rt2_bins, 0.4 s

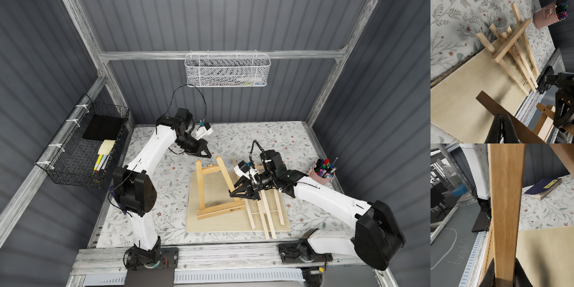R 172 -16 217, -21 94 -28, 93 10 -35, 14. L 339 74 229, -5 -68 -74, -53 -61 59, 0. Camera -130 55 876, 64 -1 -77, -3 -100 -1

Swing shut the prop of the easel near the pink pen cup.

0 128 128 128 128 129 127 255 128 128 128 128 128 128 255
